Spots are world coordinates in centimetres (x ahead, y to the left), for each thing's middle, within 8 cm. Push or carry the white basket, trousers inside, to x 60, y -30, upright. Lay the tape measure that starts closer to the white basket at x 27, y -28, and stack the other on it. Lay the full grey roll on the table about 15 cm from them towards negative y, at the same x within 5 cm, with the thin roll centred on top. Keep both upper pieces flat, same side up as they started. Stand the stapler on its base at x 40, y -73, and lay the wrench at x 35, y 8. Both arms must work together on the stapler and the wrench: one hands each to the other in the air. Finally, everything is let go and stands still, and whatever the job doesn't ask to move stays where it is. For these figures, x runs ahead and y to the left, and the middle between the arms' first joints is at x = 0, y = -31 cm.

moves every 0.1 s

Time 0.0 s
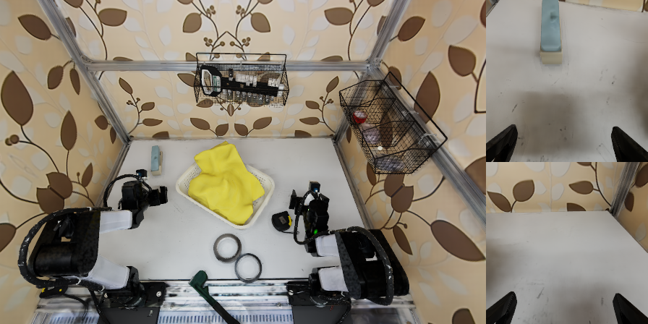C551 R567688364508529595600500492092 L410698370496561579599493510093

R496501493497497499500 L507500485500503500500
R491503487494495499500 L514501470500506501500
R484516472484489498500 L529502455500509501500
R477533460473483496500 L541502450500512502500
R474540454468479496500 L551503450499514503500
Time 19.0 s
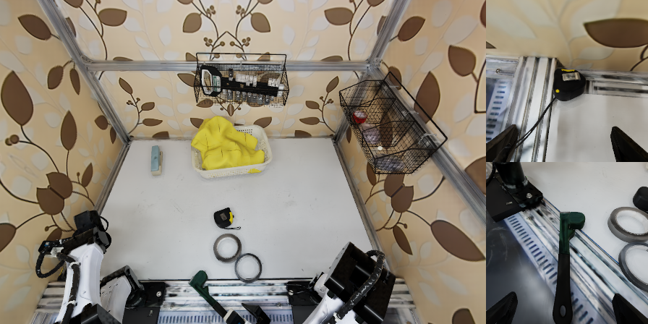C551 R497693259435555553563499578091 L370688294432573491492505600091

R501503502 L502496504502502498500
L501496505502502498500
L501496505502502498500
L500496504
L500498502
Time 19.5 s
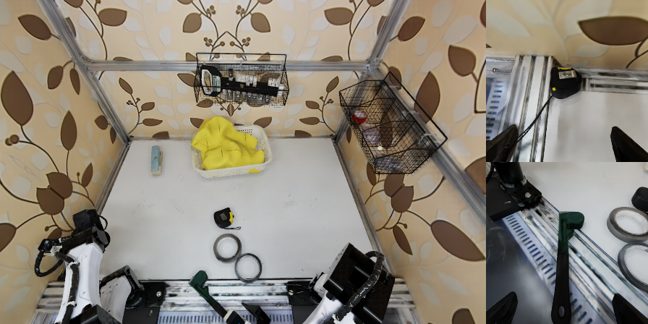C551 R498693259435554554563498578091 L371688296433574493494504600091

hold
hold
hold
hold
hold
R486507500498498501472 L487506506502502503500
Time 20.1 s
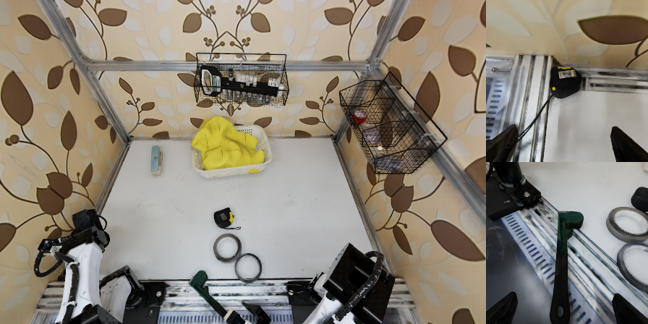C551 R498694259436554554563498578085 L371688296434574493494504600091

R472513501497496503472 L475512512504505505500
R460522509497495503485 L462525512506505507500
R452527512497494504500 L455534512505506507500
R457526512496495503500 L457536510504505506500
R462522510496495502500 L459530510504505506500
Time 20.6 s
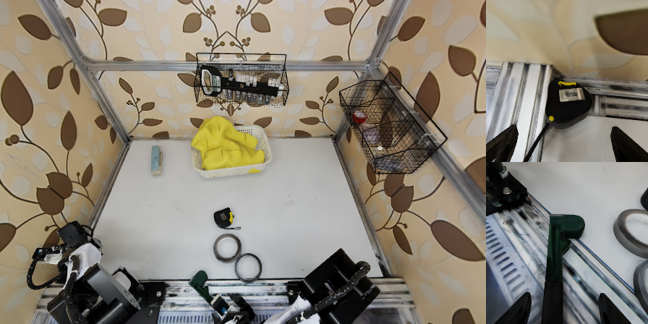C551 R487704270438554557565494576064 L359701293434575491491504600091

R472515505496496502500 L467523510505505506500
R479512503496497501500 L473518507504504506500
R487507498496497501500 L482514505503503504500
R490503494496496501500 L490514501501502501500
R493501492496496502500 L496509501
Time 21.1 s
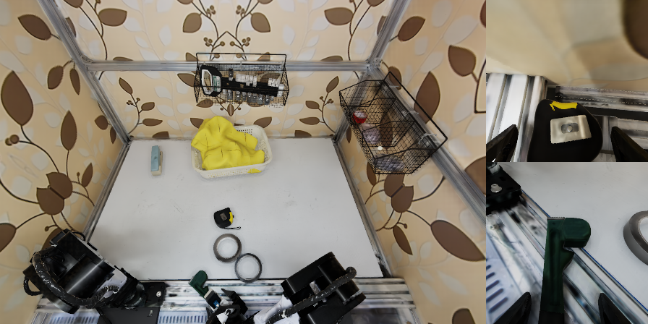C551 R482708273438554557565494576064 L351709293434575491492505600091

R494501492496497502500 L499506501
R495501493496497501500 L501504501
R494501493496497501500 L502505500
R495501493496498501500 L503506499
R497500495497499501500 L504506499
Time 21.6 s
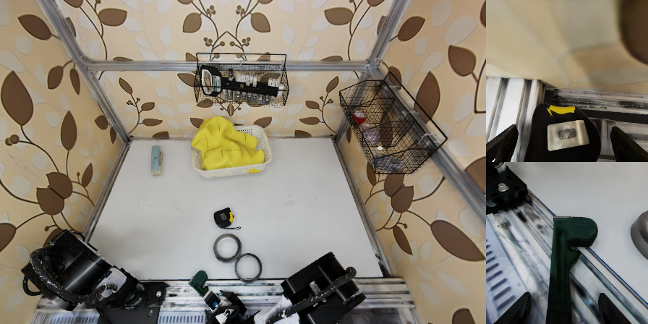C551 R481709272436555554563496578064 L350710293433574493493504600091

R498500497 L504505499
R498499498 L502502500
R498499499
R499498499
R499498500
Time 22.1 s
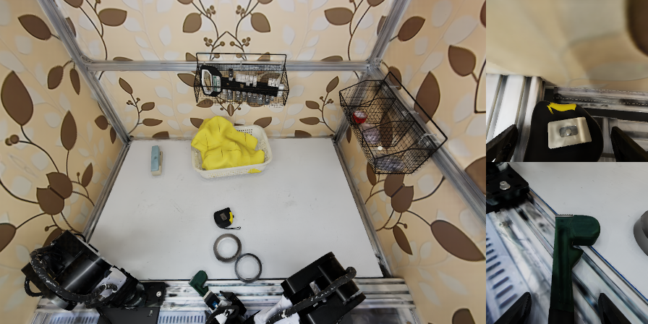C551 R481709271436556553562497578064 L351710293433574493494503600091

R499498500
R499498500
R499498500
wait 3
L501501500500500500460
L501501500500499500460
L500501500500499500460
L500501497500498500460
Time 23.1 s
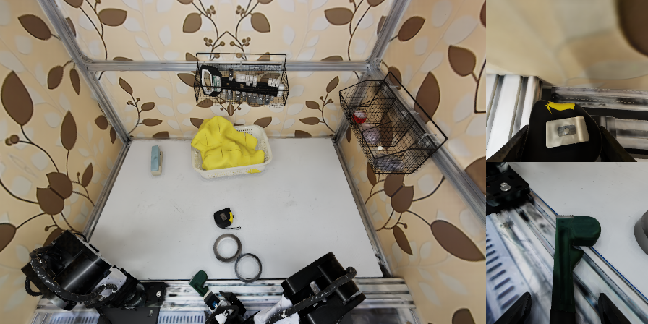C551 R481709271436556553563497578064 L351710294433574494495503600065

L500501497500498500460
L501501497500499500460
L501501497
L501501497
L501501497
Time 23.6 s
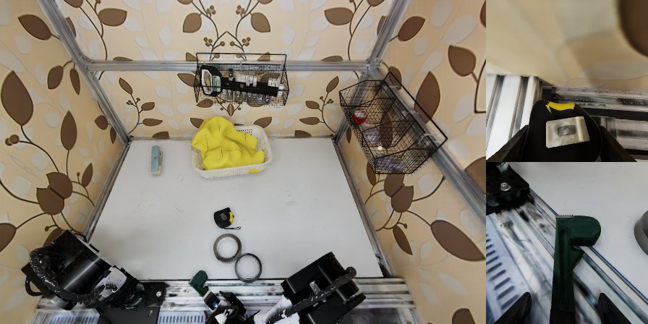C551 R481709271436556553563497578064 L351710294433574494494503600065

L501501498
L501492498
L501483498
L509476500498499497490
L513472502496498497490
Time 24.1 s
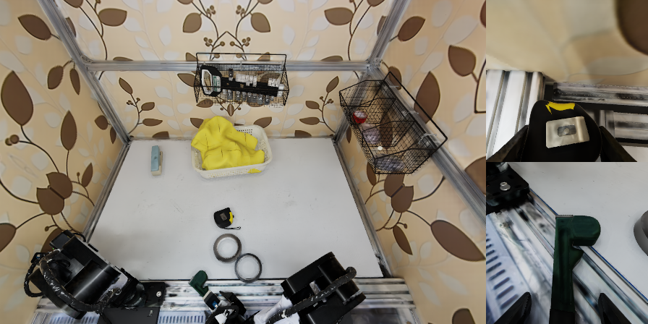C551 R481709271436556553563497578064 L353707293435576495494502600065

L520470519498502501490
L526470535501507505490
L535470553505515508490
L539468562509519510490
L547467563512524512490
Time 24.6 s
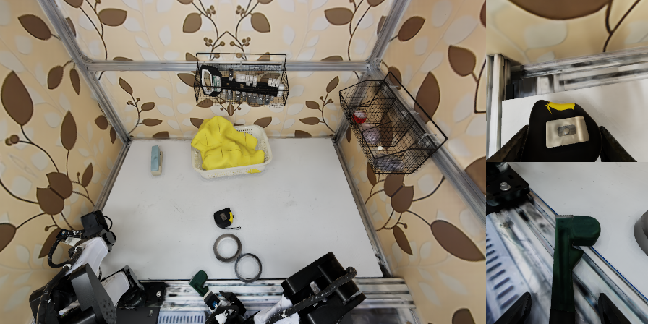C551 R481709271436556553563497578064 L370702311435575511519502598065

L553468561515526512490
L561470553516528512490
L566475546515530511490
L573479538515531511490
L576481534516533510490
